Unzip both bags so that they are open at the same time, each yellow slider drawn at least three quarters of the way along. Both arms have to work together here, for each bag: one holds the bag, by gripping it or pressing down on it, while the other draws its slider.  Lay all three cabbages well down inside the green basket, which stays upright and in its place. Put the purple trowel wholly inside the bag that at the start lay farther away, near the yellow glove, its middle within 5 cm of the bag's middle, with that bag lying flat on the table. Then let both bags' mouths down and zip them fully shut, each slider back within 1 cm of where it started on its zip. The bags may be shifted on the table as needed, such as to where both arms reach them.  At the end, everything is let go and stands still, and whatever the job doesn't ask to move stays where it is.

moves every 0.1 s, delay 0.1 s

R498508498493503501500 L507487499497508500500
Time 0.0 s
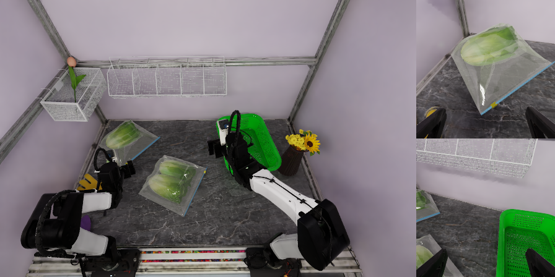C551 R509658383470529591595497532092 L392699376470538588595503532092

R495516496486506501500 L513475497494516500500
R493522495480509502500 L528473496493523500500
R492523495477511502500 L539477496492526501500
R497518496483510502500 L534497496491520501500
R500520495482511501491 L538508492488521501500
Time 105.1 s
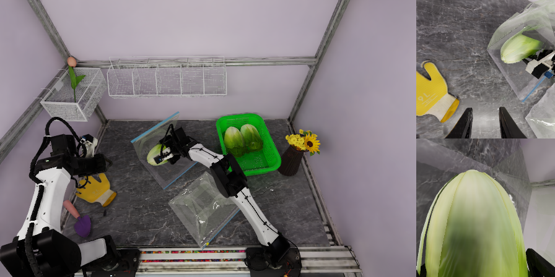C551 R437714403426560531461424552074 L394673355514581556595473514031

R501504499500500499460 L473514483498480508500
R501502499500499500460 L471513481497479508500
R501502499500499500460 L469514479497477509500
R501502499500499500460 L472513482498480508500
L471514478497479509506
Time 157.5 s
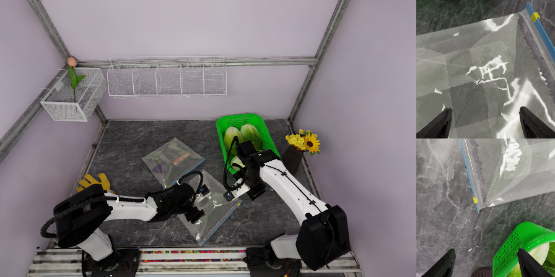C551 R536686339493599511448487585073 L490713331557576531551498414079

R509502492494505497500 L518426512511501487500
R507505495495503497500 L520428512512501486500
R505504499497502497500 L523431515512501485505
R504504501498502498500 L527436518514501483505
R504504502 L520434512514501482500
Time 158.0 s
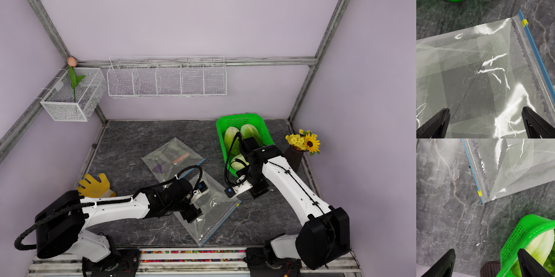C551 R537686336495600506451493587073 L486706329553579529551497414086

R503502502 L514428505515501481500
R502501502 L517428508516501480500
L514432506515501481500
L516445510514501484500
L512447507513501485506
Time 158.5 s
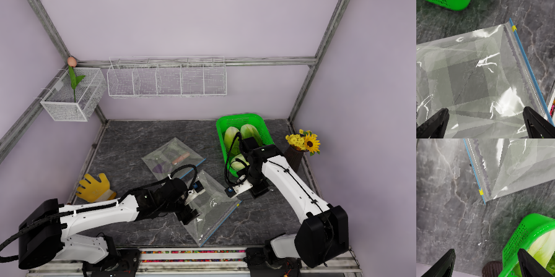C551 R538687337496600505452494588073 L483699325556578529550496414086

L513445507514501484506
L513443507514500483500
L514444508515500482500
L516446510515500483500
L517448511514500483500
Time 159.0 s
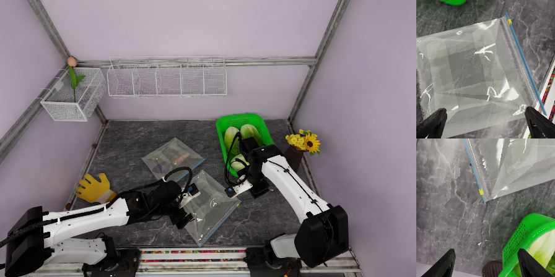C551 R538687337496600505452494588073 L478696321555579529550497413091

L518448512514500483500
L519447513514500482500
L519447512515500482500
L520448513515501482500
L522450515514501482500
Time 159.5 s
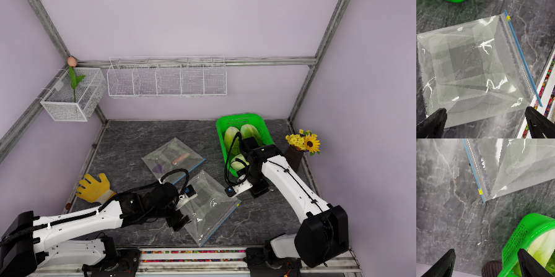C551 R538687337496600506452493587073 L476694318554579529550497413091

L523451517514500482500
L524451517514500482500
L525451518515500481500
L526450518515500481500
L526452518514501482500
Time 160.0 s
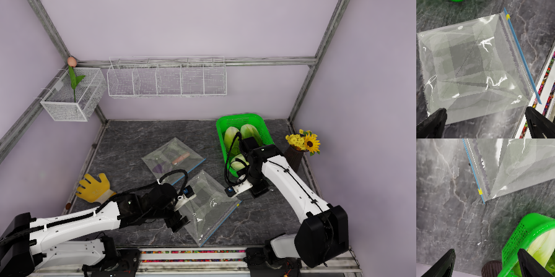C551 R538687337496600506452493588073 L475692319555578530551498414091

L525458516512501484500
L522465514510501486500
L518473511508501488500
L514481508506501491500
L511486506505500493500
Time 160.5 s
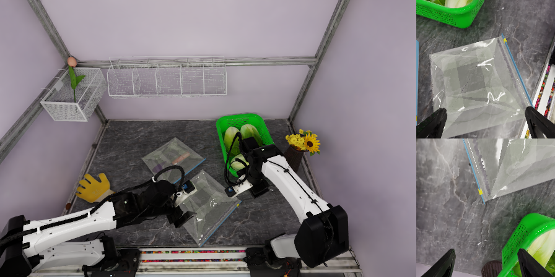C551 R538687337496600506452493588073 L480684322563569536550499413091

L508490504503500495500
L505494503502500497500
L502497501
hold
hold
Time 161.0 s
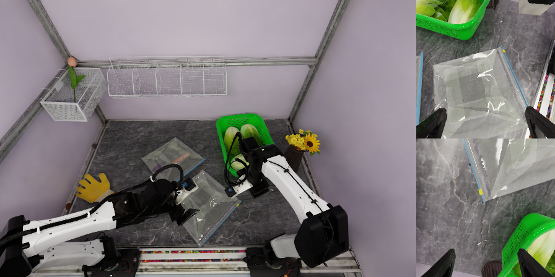C551 R538687337496600506452493588073 L482682323566565538550500413091

L499502499
L499502500
L499502500
L499502499
L499502499
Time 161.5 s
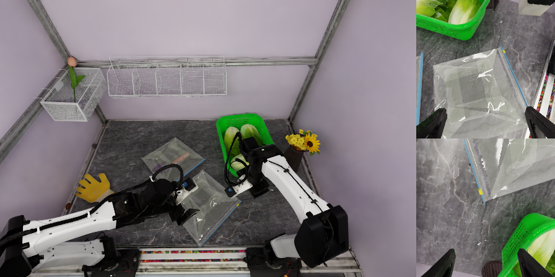C551 R538687337496600506452493588073 L482681323566565538550500413091

L499502500
L499502500
L499502499
L499502499
L499502500
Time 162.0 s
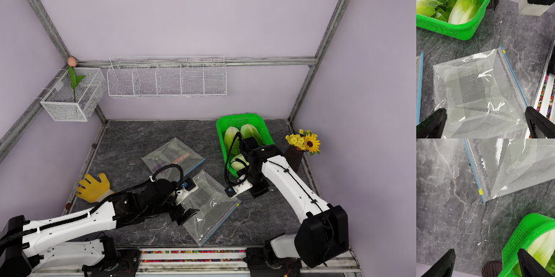C551 R538687337496600506452493588073 L482681323566565538550500413091

L499502499
hold
hold
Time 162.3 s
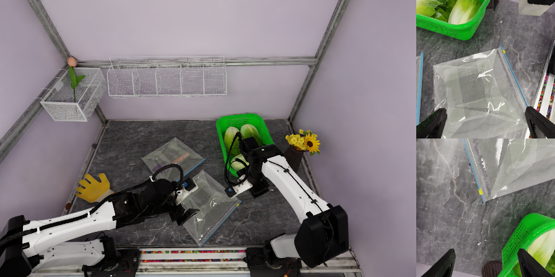C551 R538687337496600506452493588073 L482681323566565538550500413091

L499502500
done
